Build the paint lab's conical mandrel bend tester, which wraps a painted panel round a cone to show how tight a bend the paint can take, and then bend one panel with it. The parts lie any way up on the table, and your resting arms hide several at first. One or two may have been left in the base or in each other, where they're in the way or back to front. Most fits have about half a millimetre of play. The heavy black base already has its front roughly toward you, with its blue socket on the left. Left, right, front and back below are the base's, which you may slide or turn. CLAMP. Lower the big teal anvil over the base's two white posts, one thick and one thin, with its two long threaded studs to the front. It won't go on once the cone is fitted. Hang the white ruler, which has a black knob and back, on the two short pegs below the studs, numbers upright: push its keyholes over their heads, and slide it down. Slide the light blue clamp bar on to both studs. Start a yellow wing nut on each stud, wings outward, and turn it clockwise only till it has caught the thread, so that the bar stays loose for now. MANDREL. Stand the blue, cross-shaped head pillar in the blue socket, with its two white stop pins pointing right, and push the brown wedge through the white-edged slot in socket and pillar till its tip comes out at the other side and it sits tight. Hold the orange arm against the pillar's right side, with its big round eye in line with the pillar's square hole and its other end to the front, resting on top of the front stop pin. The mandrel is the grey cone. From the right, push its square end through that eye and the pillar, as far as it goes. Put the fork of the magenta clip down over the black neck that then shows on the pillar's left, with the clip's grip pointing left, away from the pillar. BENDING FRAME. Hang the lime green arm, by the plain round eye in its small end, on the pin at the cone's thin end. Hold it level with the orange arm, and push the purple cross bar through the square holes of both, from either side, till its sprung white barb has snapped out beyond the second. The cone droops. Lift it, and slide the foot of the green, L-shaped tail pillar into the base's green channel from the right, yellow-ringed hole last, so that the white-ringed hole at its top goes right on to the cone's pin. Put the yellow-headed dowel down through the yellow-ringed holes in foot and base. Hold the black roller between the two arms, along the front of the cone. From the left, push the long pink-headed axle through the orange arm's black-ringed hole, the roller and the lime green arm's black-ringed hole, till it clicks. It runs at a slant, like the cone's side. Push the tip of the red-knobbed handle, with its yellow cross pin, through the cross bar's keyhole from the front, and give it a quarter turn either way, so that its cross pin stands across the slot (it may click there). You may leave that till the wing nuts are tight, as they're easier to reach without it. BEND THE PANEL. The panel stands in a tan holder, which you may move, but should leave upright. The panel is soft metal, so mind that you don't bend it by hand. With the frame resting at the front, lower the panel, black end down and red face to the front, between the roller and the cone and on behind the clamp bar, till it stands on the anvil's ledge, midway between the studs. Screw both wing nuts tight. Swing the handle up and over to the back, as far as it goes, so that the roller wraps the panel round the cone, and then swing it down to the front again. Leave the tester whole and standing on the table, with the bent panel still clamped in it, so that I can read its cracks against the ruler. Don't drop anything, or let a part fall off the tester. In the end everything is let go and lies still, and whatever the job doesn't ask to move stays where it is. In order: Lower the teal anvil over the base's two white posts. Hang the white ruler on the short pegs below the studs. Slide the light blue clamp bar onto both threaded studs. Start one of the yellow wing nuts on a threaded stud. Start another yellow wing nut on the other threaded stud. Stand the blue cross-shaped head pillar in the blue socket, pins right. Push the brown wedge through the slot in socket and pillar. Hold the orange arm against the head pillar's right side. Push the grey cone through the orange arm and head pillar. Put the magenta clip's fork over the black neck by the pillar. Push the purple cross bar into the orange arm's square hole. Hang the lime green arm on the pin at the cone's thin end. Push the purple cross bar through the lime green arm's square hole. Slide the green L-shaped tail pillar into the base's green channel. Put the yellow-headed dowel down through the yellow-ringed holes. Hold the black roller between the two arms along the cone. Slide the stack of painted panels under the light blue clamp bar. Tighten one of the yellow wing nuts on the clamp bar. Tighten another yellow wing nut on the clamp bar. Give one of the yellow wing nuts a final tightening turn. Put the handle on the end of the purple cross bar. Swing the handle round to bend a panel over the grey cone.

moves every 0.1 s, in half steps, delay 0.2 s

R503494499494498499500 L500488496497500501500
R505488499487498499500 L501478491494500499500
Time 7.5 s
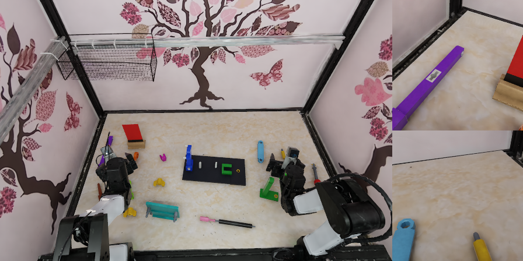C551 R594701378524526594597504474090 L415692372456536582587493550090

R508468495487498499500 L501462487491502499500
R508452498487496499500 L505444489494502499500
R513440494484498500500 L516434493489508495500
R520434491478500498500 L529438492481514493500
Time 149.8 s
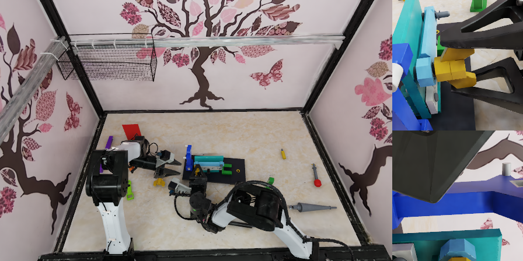C551 R501701365502497600508400496049 L481701366594533497493510401035

R505502496500498580490
R504504498499496609490
R504504498498496630490
R504504498498496642490
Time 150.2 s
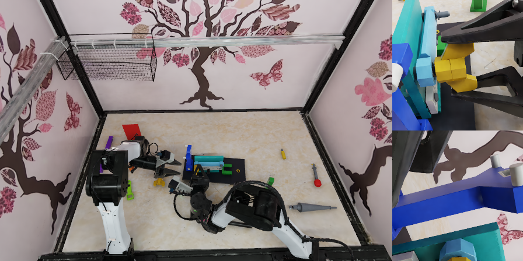C551 R501701365502496600533406496049 L481701366594533497493510401035

R502504497497496648490
R502502497497496651490
R502502497497496651490
R501502498497496651490
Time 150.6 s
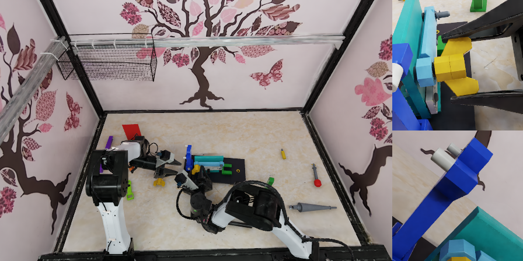C551 R501702365503499600583445497049 L481701366594533497493510401035

R503500499497496651490
R503500499496496652490
R503500499494496651490
R504498498494498651490
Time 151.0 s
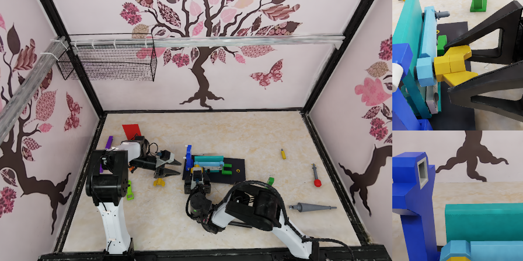C551 R500703365501501600599512498049 L481701366594533497493510401035

R504498498495498650490
R504498498497498648490
R504498498496498626490
R504498498495498607490
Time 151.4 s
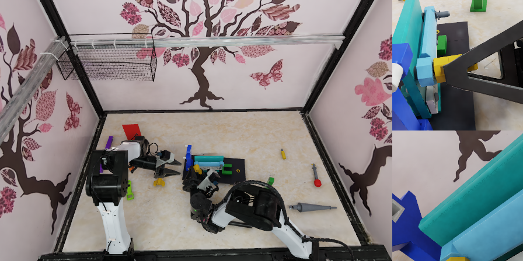C551 R499703365498503600566575499049 L481701366594533497493510401035

R505498499498500581490
R505498499497500562490
R505498499499500548490
R504498500497500543490
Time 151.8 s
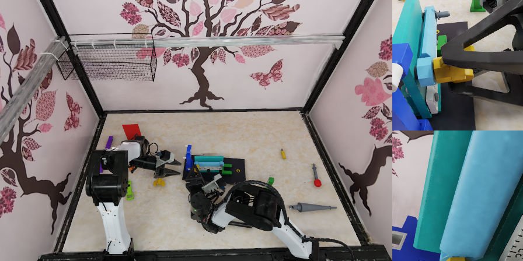C551 R499703365496503600521598498049 L481701366594533497493510401035

R505498499498500529490
R505500499498502518490
R505500499500502507490
R505500499
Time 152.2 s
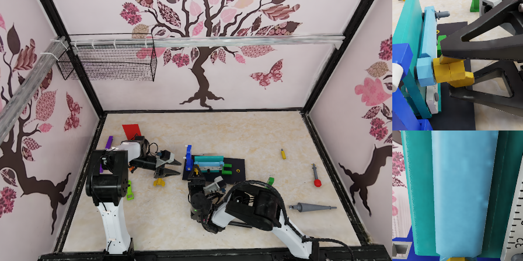C551 R499703365495502600502600498049 L481701366594533497493510401035

R505500499
R505500499
R505500499
R505500499
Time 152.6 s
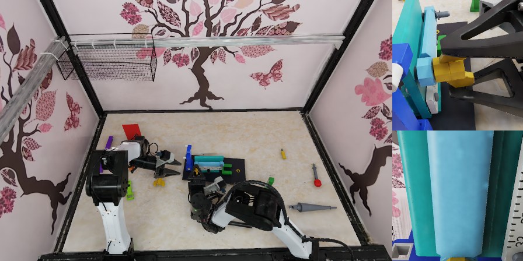C551 R499703365495502600499600498049 L481701366594533497493510401035

hold
R503500499500500500514
R503500499500500500511
R503500499500500500510
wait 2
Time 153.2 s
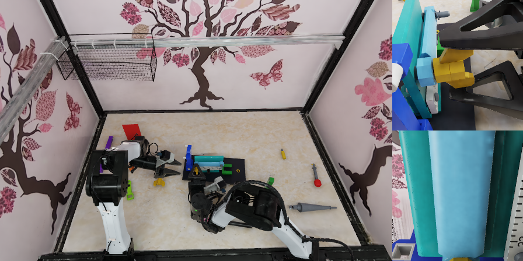C551 R499702365495502600498600498060 L481701366594533497493510401035

hold
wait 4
R502506489498500496500 L479502508504498516500
R503510476 L458504514508494533500
R502506473 L442508511504494547500
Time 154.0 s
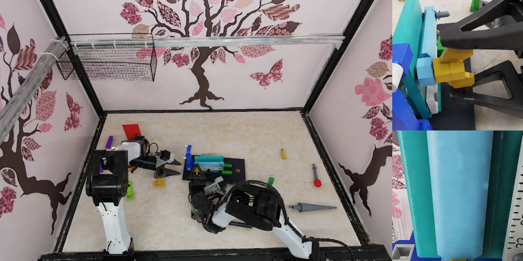C551 R499703365495502600499600498060 L481701366594533497493510401035

R498496476 L428510510504494554500
R496492476 L418512504501494557527
R494492475 L414518495494494560527
R493490473 L409512489492492559514
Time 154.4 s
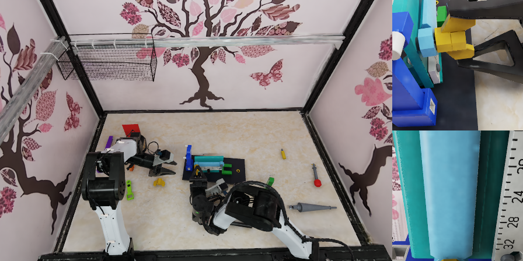C551 R501704363496503600500600497060 L475702367586550499493511401041

R494490471 L405506487494492560500
R494490471 L407494483495492553500
R494492471 L414488483495492546500
R495490478 L436490486495494535500
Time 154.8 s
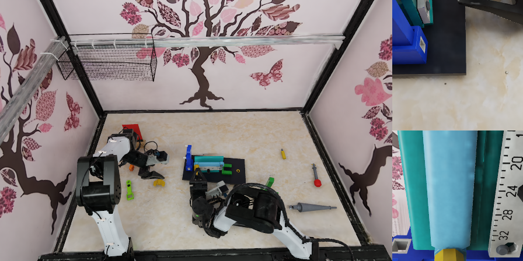C551 R501704361496503600501600497060 L466703366573569500493507400061

R493492477 L446496486493496531500
R493490477 L451500484492498528500
R494488480 L459498487494498522500
R492486479 L466498494497494517500
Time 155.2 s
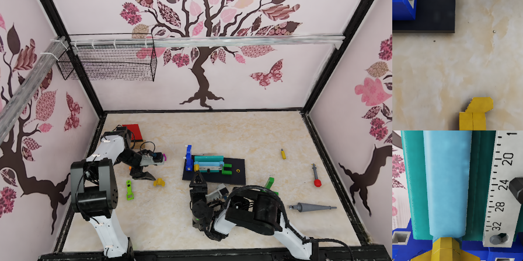C551 R501705358496503600502600497060 L457702363558581500495504400061

R492484479 L473500498497494512500
R491482480501498505500 L484504500499494509500
R492482483501498505500 L489508498498496508500
R493482489503498507500 L495512497499498506500
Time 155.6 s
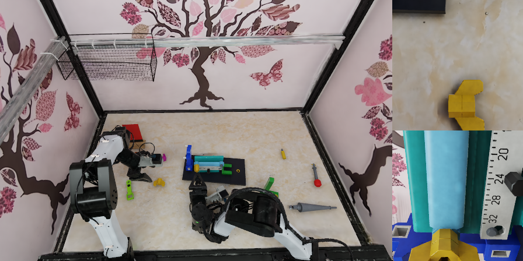C551 R500705356496504600502600496060 L454703362553585498495501400061

R494480491503498507500 L499516495
R494480491503498507500 L501518494
R494482491 L498514496
R495484492 L498508499
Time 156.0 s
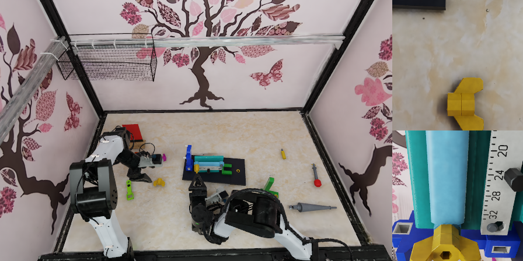C551 R500705355495503600501600497060 L454704361553585498497500400061

R496486495 L496506500
R499490497 L496504500
R500494500 L495504497
L495504497
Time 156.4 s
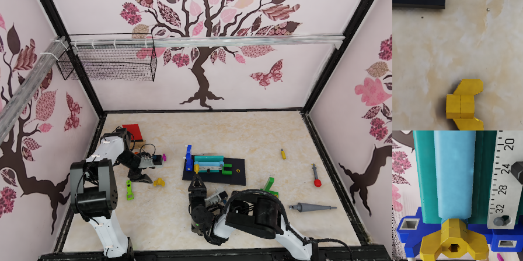C551 R499703354495502600500600498060 L454705361553585499497500400061

L497504498
hold
hold
hold
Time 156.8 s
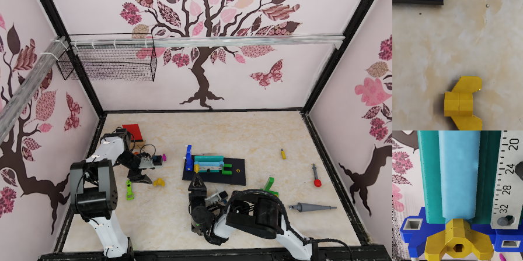C551 R499703354495502600499600498060 L454706361551586498497500400061

hold
L509516505503500499500
L518532513503498499500
L524542510
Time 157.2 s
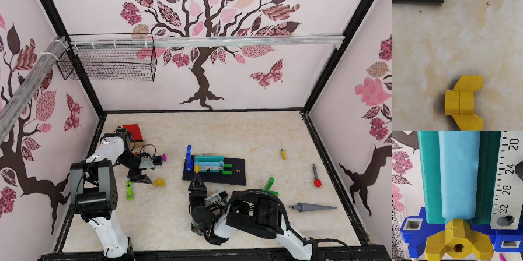C551 R499703354495502600500600498060 L453706361551586499497500400061

L525542508
L520542505499498497500
L513532506
L510528506
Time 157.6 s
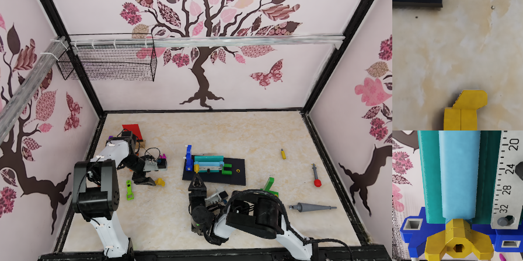C551 R499703354495502600499600498060 L457711361550586500497501400061

L511530502497500498500
L513532498
L513532498494502499500
L508528498494500499500
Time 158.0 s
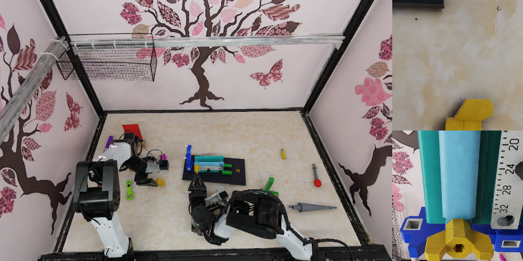C551 R499703354495502600499600498060 L458713361550587501497503400061

L508530498494500499500
L509530496494500499500
L508528495494500499500
L505526496494500499500
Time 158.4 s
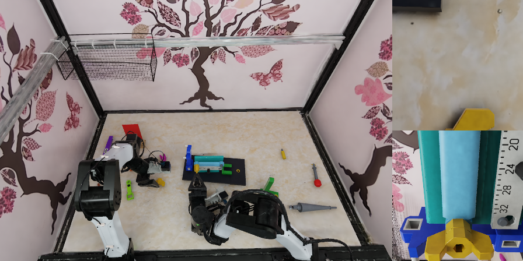C551 R499703354495502600499600498060 L460715361550587501496503400061

L501522498494500499500
L500520500495500497500
L501520498494500499500
L501518498494500499500
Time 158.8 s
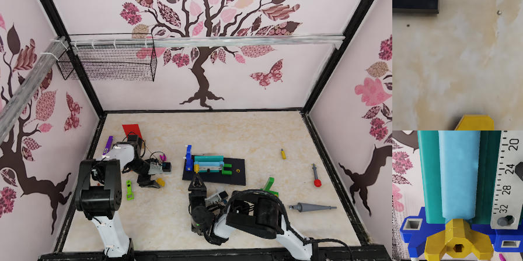C551 R499703354495502600500600498060 L461716361550587500496503400061

L501514498
L502506501
hold
L501498503
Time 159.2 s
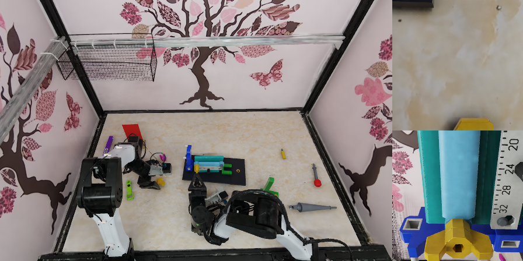C551 R499703354495502600500600498060 L461718360550587498496500400061

L501498503
hold
L502498504
L502498504
L501496503
L501496503
L502496504
L502496504501500498460
L501496503501500498460
L501496503501500498460
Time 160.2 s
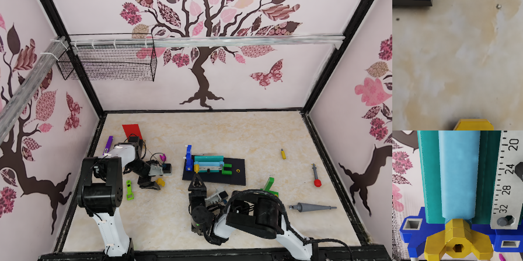C551 R499703354495502600500600498060 L461719360550586498496499400061

L502498501501500498476
L502498501500500500477
L500500500500500500477
hold
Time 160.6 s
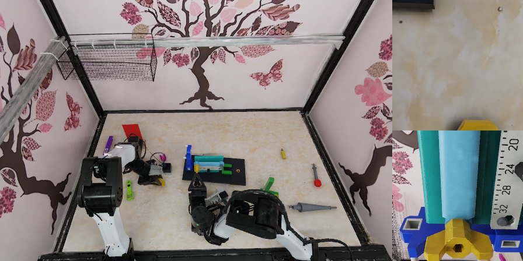C551 R499703354495502600500600498060 L461718360551586498496500400024

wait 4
R491496492501492487500 L501472503501498498490
R481490486502484473500 L501442505501494498490
R475480475502476462500 L507434504498486496490
R466470468505468456500 L513434501495478492490
R465466462508464453527 L517436503492468490490
R465468462510462450527 L519438514491462488490
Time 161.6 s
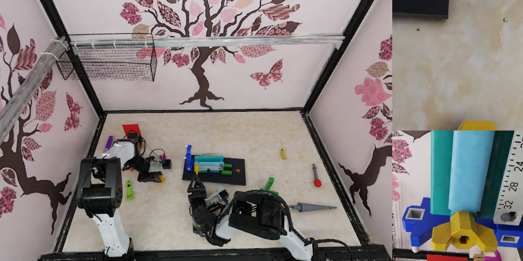C551 R499702353491503600508600498060 L461714362551586499498500400024

R464472464512462449514 L523446512488458486490
R464474466514460450500 L526454504484456483490
R468474480515460453500 L529456499483456482490
R474474493515460453500 L531456500484456481490
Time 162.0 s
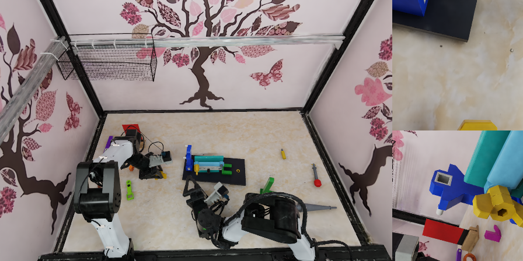C551 R496695347473503596531595505086 L463707364556583504517493402024

R475472499518460455500 L531458500482456480490
R479472504520460456500 L531458500482456480490
R481474500522460457500 L531458500480458479490
R482474496522460457500 L531456500481458477490
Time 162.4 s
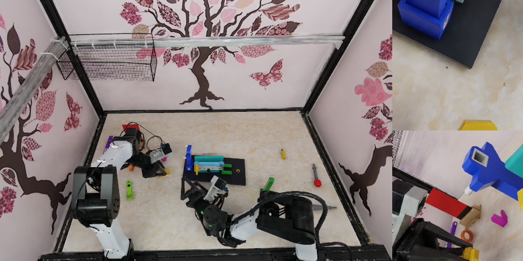C551 R493689345457505590548586519086 L466702365561579509537482409024

R485472493525460459500 L531454500481460477490
R489474491526460462500 L530454497480462476490
R494478487527460463500 L530452497480464476490
R496478484527460463500 L530452497478464475490
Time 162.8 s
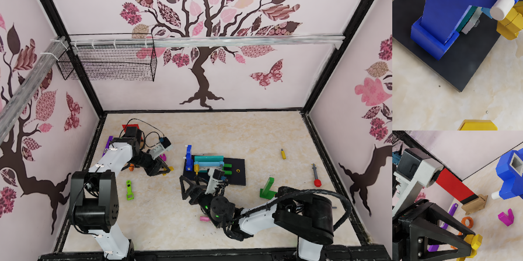C551 R493684346443507582559573535086 L470696365566574513552468421024

R497476477530458467500 L529452494478466475490
R501476475530458469500 L529452494479466473490
R504480470532458470500 L527452493477468472490
R504480467531458472500 L527450493477468472490
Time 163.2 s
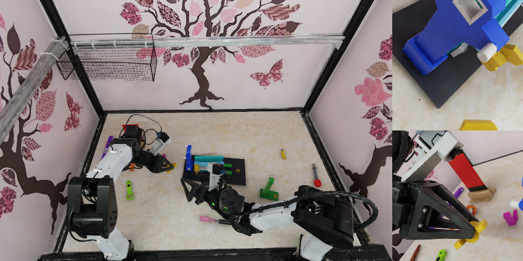C551 R495681345432509573562559551086 L473691365571569516560454434024

R505480465533456476500 L527450493476470471490
R505480465534454479500 L529448492476472471490
R505478473535454481500 L528448489473474472490
R502470478538452483500 L526448488473476472490
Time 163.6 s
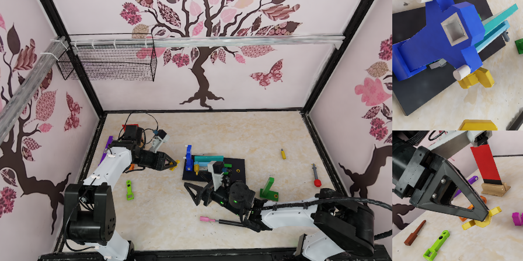C551 R498677342420511558557541571086 L476685364577561519562436454024

R505462489541452487500 L525448485473478472490
R507456497541450490500 L524450484473478472490
R509456515534464495500 L522454483478482475490
R510456525529476499500 L520458486485488479490
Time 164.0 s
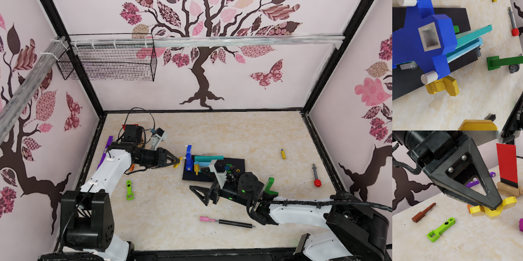C551 R501675342411512544545524586086 L479679363582555520558423474024

R509462527522486502500 L516464489492492483490
R505468522517490503500 L511472493496494488490
R499470525514494504500 L510476492497496489490
R493474526510496504500 L511478490499496490490
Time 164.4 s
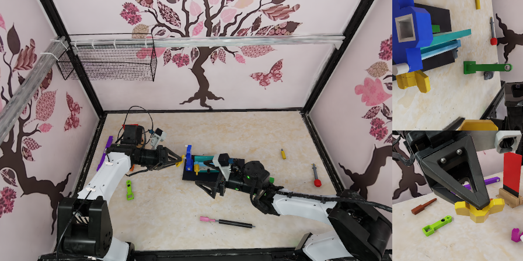C551 R504673346408512537538514591086 L481675361585549519552416487024

R491480530507498504500 L511480490501496491490
R491488530505500503500 L511480490502498492490
R492492525 L509480494504498493490
R486488519505500503500 L508484495506500494490
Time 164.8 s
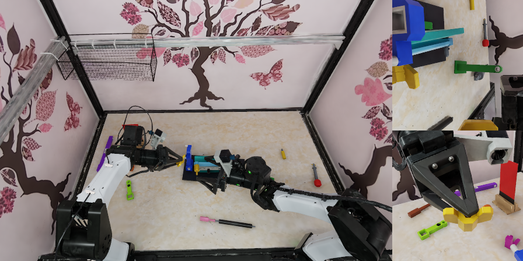C551 R505671349407510536537511592086 L482674360586547519549413494024

R480484514506500506500 L506488494505500496490
R475484510506498506500 L506490494503500495490
R478486513506500506500 L506490494505500496490
R481480512507500507500 L506490494507500497490
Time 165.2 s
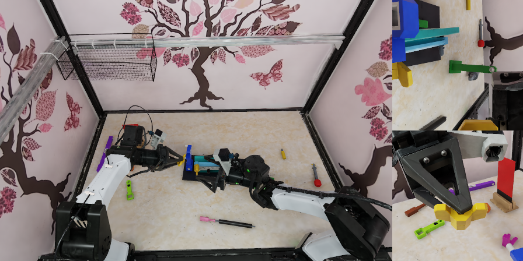C551 R505672350407511536537511592086 L483673360587545519547412497024

R486476512507500507500 L505490496508502498490
R487476513507500507500 L505490496511502497490
R487476511507500507500 L504490498511502497490
R488478512507500507500 L502492497510502499490
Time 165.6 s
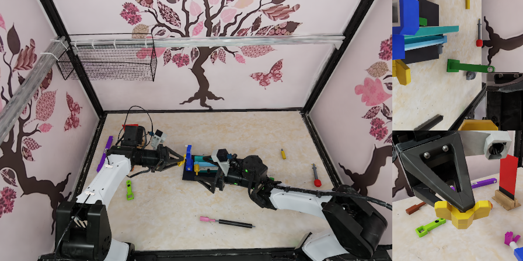C551 R504673350407512536537512592086 L483673360587545518546411499024

R490480508507500507500 L503492499507500500490
R492486505506500506500 L502496501
R496490502
R497494501
